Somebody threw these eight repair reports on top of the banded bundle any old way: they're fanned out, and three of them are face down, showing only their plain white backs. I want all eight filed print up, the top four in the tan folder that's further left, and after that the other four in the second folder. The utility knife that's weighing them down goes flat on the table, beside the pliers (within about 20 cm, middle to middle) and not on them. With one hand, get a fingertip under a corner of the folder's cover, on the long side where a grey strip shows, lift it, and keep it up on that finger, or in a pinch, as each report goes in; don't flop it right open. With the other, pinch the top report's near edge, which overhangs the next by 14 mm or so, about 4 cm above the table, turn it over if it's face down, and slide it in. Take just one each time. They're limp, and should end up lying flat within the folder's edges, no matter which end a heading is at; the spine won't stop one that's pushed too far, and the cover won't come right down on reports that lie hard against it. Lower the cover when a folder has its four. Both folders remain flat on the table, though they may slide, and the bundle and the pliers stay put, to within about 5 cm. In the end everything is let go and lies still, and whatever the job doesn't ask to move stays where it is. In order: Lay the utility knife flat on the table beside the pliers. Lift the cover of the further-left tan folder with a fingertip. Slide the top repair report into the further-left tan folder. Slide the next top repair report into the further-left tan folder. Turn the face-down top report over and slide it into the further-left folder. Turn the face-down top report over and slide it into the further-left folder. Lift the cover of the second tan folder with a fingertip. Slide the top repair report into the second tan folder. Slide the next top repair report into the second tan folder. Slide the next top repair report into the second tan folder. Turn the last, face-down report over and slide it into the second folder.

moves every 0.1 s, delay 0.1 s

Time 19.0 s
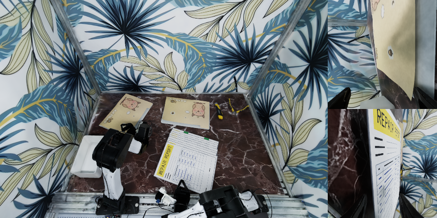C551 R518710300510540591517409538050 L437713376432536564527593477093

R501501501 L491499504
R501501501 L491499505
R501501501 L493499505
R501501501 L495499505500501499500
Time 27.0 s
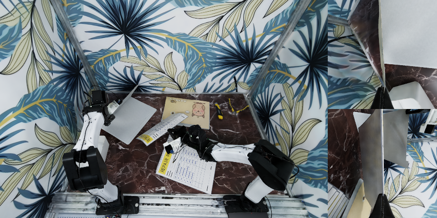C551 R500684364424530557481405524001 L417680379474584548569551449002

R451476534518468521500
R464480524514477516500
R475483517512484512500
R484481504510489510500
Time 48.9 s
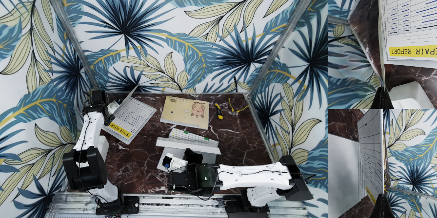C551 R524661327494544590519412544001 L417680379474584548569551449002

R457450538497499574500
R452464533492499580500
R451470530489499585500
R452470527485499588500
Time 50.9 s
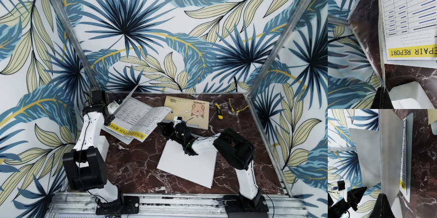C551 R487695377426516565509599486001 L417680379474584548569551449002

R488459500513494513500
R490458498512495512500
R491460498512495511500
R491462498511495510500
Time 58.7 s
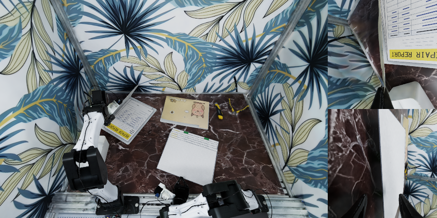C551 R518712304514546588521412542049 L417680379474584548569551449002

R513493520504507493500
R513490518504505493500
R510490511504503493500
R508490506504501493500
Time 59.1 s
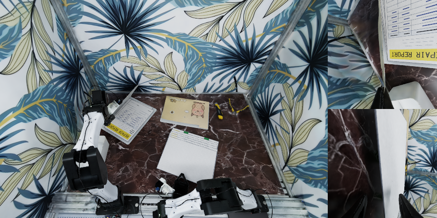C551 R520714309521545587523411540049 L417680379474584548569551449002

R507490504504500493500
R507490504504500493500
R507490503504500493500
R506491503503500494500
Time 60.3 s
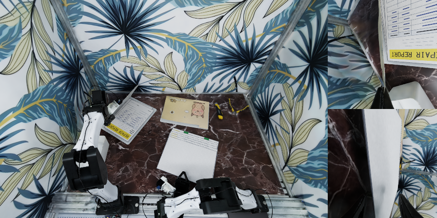C551 R522711310524540588517409537049 L417680379474584548569551449002

R500501500499500500460
R500500500500500500460
R500498500499500499468
R500497500499500499490
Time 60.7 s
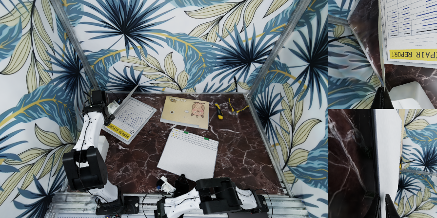C551 R522711310524540589517409537006 L417680379474584548569551449002

R501489501499498498500
R501482502498497497500
R501464504496494496500
R501447507495492496500
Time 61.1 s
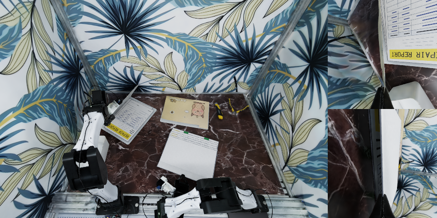C551 R522709310524540589515408537001 L417680379474584548569551449002

R502431514496489496500
R503423520497486495500
R505422527499484494500
R504422531500482494500
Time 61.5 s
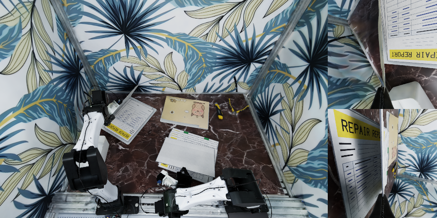C551 R522689315516544588512411543001 L417680379474584548569551449002

R498423535502483504500
R491422538504484512500
R481425541506488531500
R473428543507492546500
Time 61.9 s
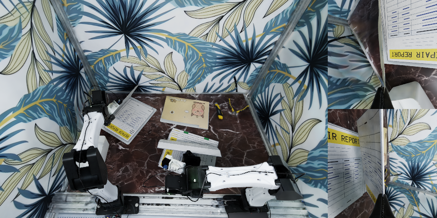C551 R525666326502545589513412545001 L417680379474584548569551449002

R465442541504496562500
R457452538500498574500
R451464533495498581500
R449469530491497586500
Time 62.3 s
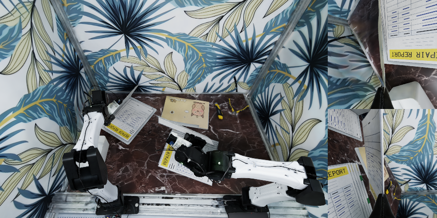C551 R523655340485539591554427541001 L417680379474584548569551449002

R450470527487497589500
R450470526484496590500
R450473524480495589500
R451477523478493587500
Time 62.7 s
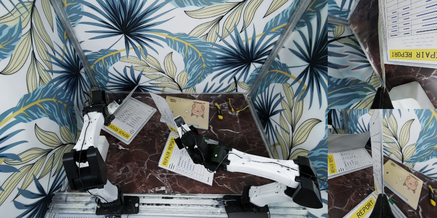C551 R514656351465533588590486541001 L417680379474584548569551449002

R453479522474492585500
R455478521472491584500
R456478519470490582500
R458479518468488580500
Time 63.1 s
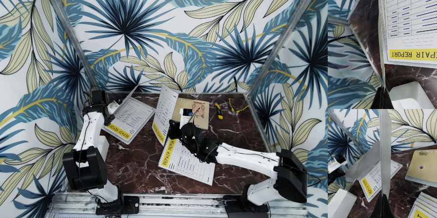C551 R504662361448526582576557530001 L417680379474584548569551449002

R459482518469485575500
R460484517471483570500
R461494518480481557500
R462502517489479547500
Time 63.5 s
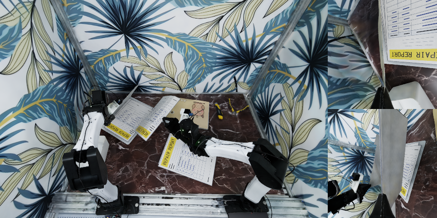C551 R495672370434518573528596501001 L417680379474584548569551449002

R467505516499481533500
R471501514508484523500
R478486509512487518500
R482476506513490515500
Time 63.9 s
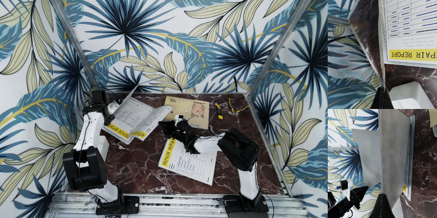C551 R488693377425517564510598486001 L417680379474584548569551449002

R486465502513492513500
R488460500513494513500
R490459498512494512500
R491461498512495511500
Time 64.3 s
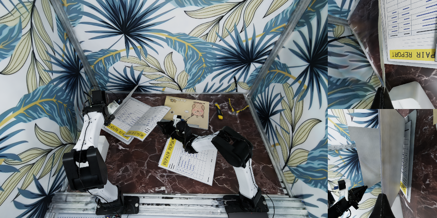C551 R487695378423514562507599487001 L417680379474584548569551449002

R491464498511495510500
R491464498511495510500
R492466498510496509500
R495472498509497508500
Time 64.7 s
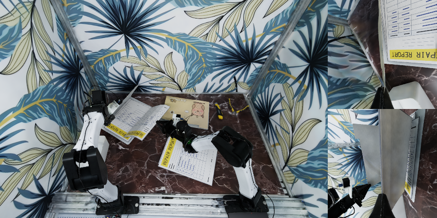C551 R485691378421509561504599490001 L417680379474584548569551449002

R497480499507498506500
R499485499506499504500
R500491500504500502500
R500496500
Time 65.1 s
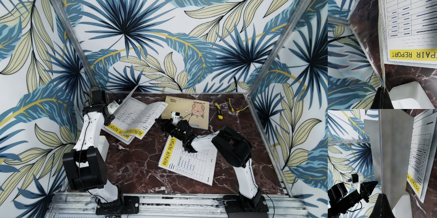C551 R484686378419501559499600496001 L417680379474584548569551449002

hold
hold
hold
hold
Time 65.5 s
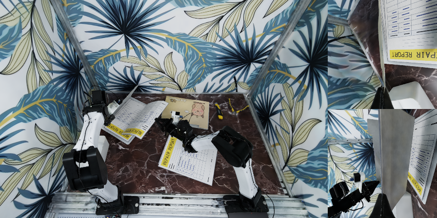C551 R484685378419500559498600498001 L417680379474584548569551449002

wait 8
R497507503498501498500
R493513506497501497500
R483524513495501494500
R474535518493501491500
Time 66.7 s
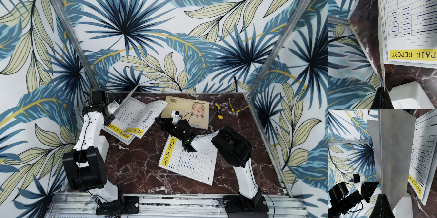C551 R483685379420500559499600497001 L417680379474584548569551449002

R466547521491501487500
R461554520490500485500
R463556516489500483500
R467557512488499481500
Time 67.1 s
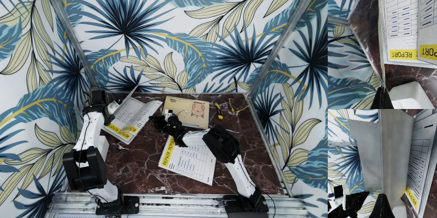C551 R473695388421510560506599492001 L417680379474584548569551449002

R475555508487500480500
R480553506487500480500
R482550504487500480500
R483548504488499481500
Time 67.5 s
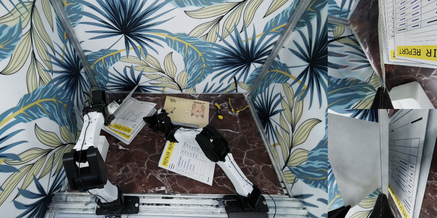C551 R463705394423526559520597484001 L417680379474584548569551449002

R485537502491499486500
R487527501494499491500
R493521497496499494500
R496517495497499495500
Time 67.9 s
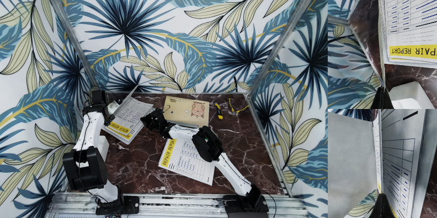C551 R459711397426536557529593478001 L417680379474584548569551449002

R498515493497499496500
R498513494498499497500
R497511494498500498500
R497510495
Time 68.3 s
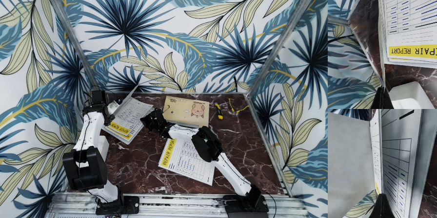C551 R459713397427538556531592477001 L417680379474584548569551449002

R497510495
R498507496
R500504498
hold
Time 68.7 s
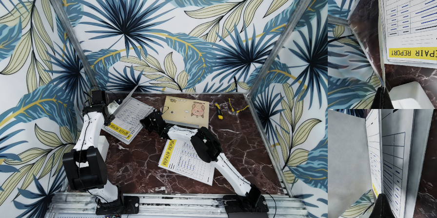C551 R458715395427540555533591476001 L417680379474584548569551449002

hold
hold
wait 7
R501498500500500500540
R502497500501500501540
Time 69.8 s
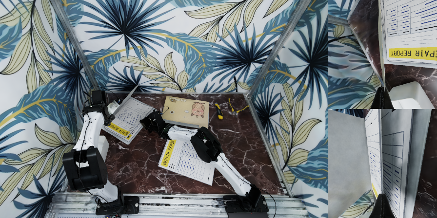C551 R458716395427541555533591476007 L417680379474584548569551449002

R507491497501500501536
R512484494502499501511
R524466489505500499506
R535456485507500496500
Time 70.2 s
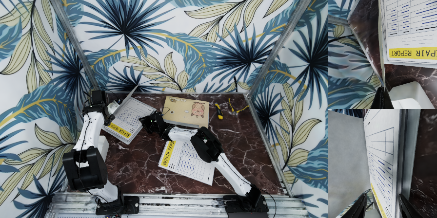C551 R460717393427542555533591475049 L417680379474584548569551449002

R546441477520499486500
R552431473533497476500
R555437463544493460500
R553448455550490448500
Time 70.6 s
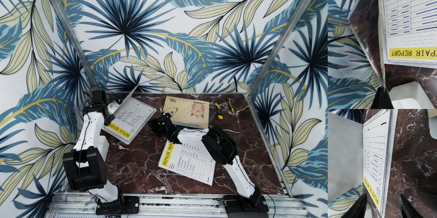C551 R477709383436549559551585485050 L417680379474584548569551449002

R549464446548486437500 L499499502503499503499
R552478443544485430500 L498497504506498506499
R558484444538486426500 L502499502510497511499
R566487444533488423500 L504499500513495515499
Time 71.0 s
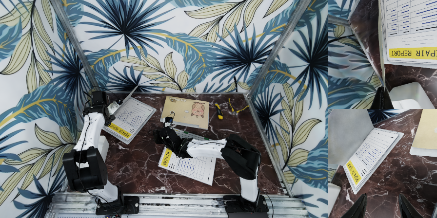C551 R489699364453551572586543527050 L417681379472582549568553449002

R570489441528488421500 L509502497516495518499
R574491438524489419500 L510503497518494520499
R576495437519490421500 L513505496520494521499
R577496437516492423500 L513506496522493522499
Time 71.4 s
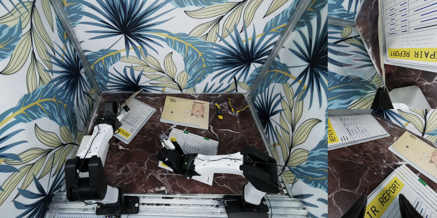C551 R504695343478555581585470543050 L423687375460572557558568455002

R572497443511494431500 L514508495523493521499
R563493448508496439500 L514508495523494520499
R548498452507499450500 L513509496522495519499
R539505451506500457500 L512510498521495517499
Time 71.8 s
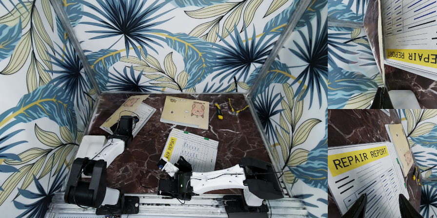C551 R517697322502554584547425547050 L430697371447554565542584465002

R523516459507501471500 L510511499518496515499
R510523467507502483500 L509512498514497513499
R507526488507506488500 L506513497508499509499
R509525502506509489500 L505515495503500506499
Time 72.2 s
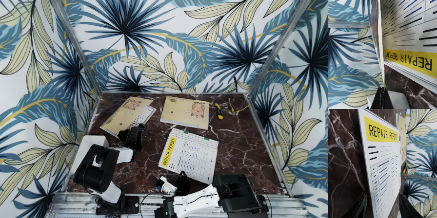C551 R519706308513547587524413544050 L434705369439538569528592474002

R513514513505509489500 L502509496501500504499
R515503519503508489500 L501505497
R516493520502507490500 L501503497
R514490518502506491500 L501503497
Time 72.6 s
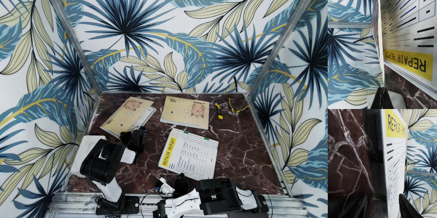C551 R520714310522544587523411539050 L434708368437534570524594476002

R512490511502503491500 L500503498
R510491506502501491500 L501503498
R509491504502500491500 L501503498
R509491503502500491500 L500503498
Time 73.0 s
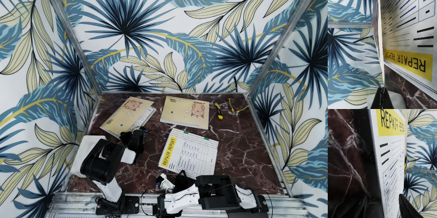C551 R521713312525544586524411538050 L435708368437534570524594476002

R509491503502500491500 L500502498
R509491503502500491500 L500502499
R508492503501500492500 L500502499
R506492503501500493500 L500502499
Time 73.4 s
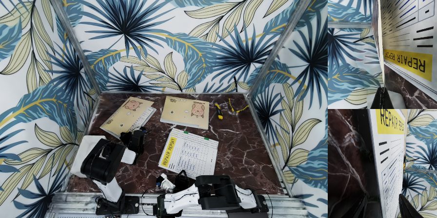C551 R522713313526543587522410538050 L435708368437533570524594477002

R504494503501500495500
R503496502501500497500
R502498501
hold
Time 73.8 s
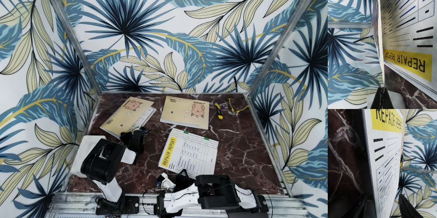C551 R523711313528541587517409537050 L435708368437533570524594477002

hold
hold
hold
L500501499499500499540
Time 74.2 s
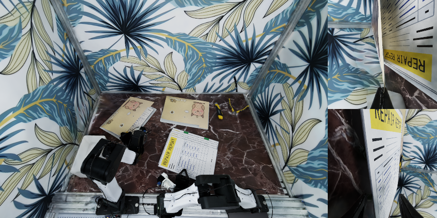C551 R523711313528540587517409537050 L435708368437533570524594477002

L500501499498500499540
L499497501501500499540
L500487506506499497540
L501485506507498497540
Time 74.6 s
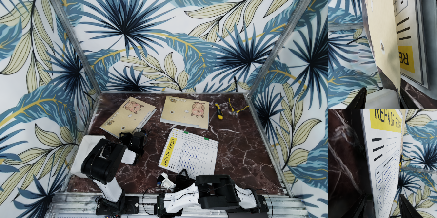C551 R523711313528540587517409537050 L435713365438539568521592467056

L502486503507497497526
L505486499505497497510
L509486495503496498500
L515481496504499498500
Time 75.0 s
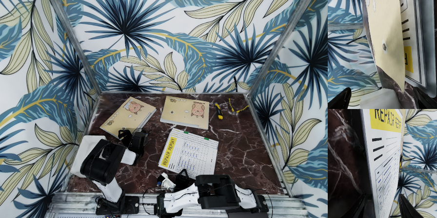C551 R523711313528540587517409537050 L436712364439540568523592467091

L519477499504500498500
L530474515505512498500
L540471530506522498500
L556473544505535499500
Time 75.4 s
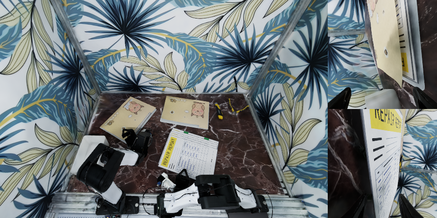C551 R523711313528540587517409537050 L443709365444541572523591466091

L570473554506545499500
L581475559506551499500
L585482558505554500500
L584486555504555500500
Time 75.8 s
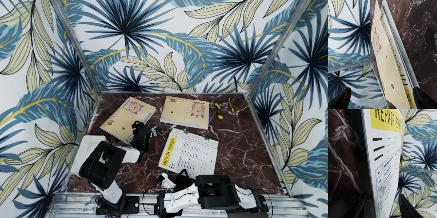C551 R523711313528540587517409537050 L461706378478542588509591459091

L580487552504555500500
L575485551505552499500
L573484549506550498500
L559493541506540499500
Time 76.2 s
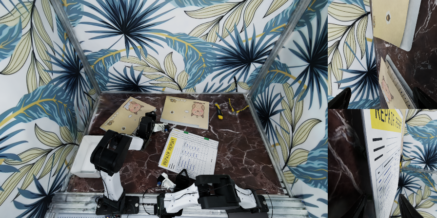C551 R523711313528540587517409537050 L483705395522542588490591459091

L545504532506532499500
L523516515503519500500
L508519505501509501500
L502506502503504500500
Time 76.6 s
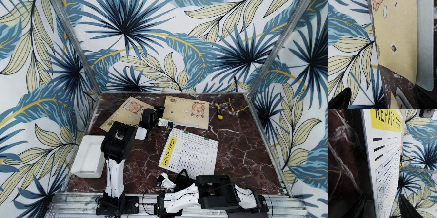C551 R523711313528540587517409537050 L495709404545542579480591463091

L501494504505502499500
L500492504505501499500
L500494504504501499500
L500495503504501499500
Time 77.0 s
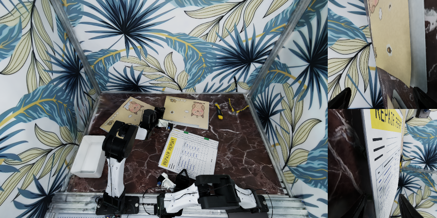C551 R523711313528540587517409537050 L495711404546542578480591464092

L500495503504501499500
L499496503503501500500
L499499502
hold
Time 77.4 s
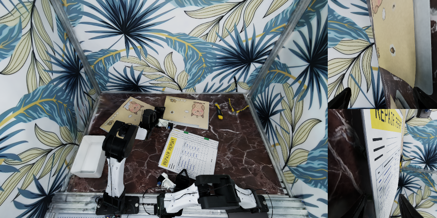C551 R523711313528540587517409537050 L496709405547539579480592466092

hold
hold
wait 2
L500501500501500499500
L500502501
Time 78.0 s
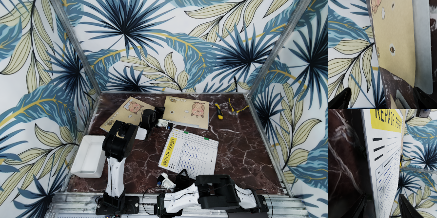C551 R523711313528540587517409537050 L495710405547539579480592467092

L500505501
L500507500
L500507500
L500507500
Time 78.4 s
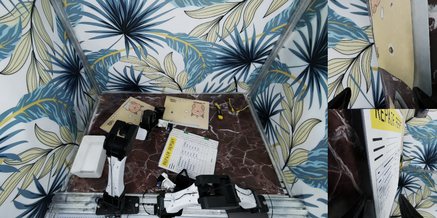C551 R523711313528540587517409537050 L495711406548538579480592468092

L500507499
L500508499
L500508499
L500508499
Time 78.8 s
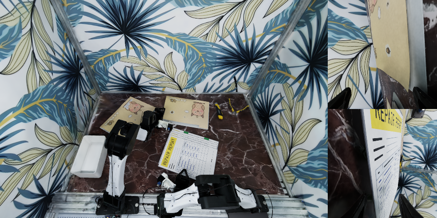C551 R523711313528540587517409537050 L495713406548538579480593468092

L500509499
L499512498
L499512497
L499512496496500501500
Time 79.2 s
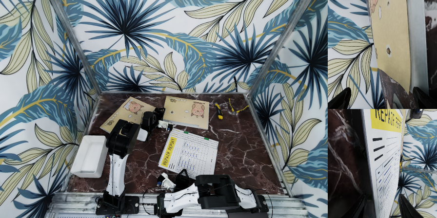C551 R523711313528540587517409537050 L496714406548535580481594471092

L500500500500500500500
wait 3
L500500500
L500499500
L500499501
L500499502
L501499505
L502499507
L502499510
